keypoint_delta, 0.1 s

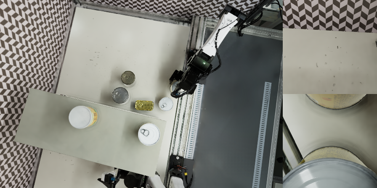R 198 988 134, -21 93 -31, -82 1 57, 95. L -202 918 -280, -98 16 9, 10 0 100, 95. Camera 1038, -1 100 10, 100 1 0

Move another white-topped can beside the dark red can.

R498506497499496488492496494 L500500500500500500500499500
